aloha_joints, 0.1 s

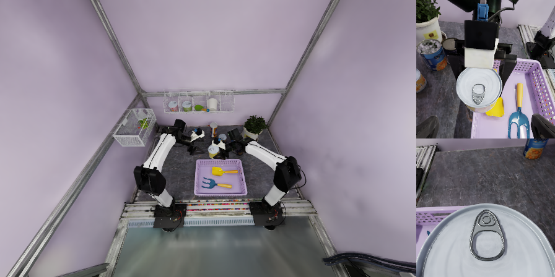R joints 30 98 78 -34 -46 -40, 308 11 195, 1 83 -56, 100 -5 -5, 74. L joints -13 95 95 -70 58 62, 304 91 282, -2 -86 -51, -100 -3 9, 88. Camera -121 59 877, 63 -1 -77, -2 -100 -1
[-0.227, 1.657, 1.655, -1.229, 1.005, 1.078, 1.00, 0.527, 1.716, 1.369, -0.590, -0.799, -0.700, 0.84]

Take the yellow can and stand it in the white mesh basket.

[-0.229, 1.638, 1.670, -1.201, 1.039, 1.103, 1.00, 0.523, 1.673, 1.362, -0.554, -0.863, -0.710, 0.67]
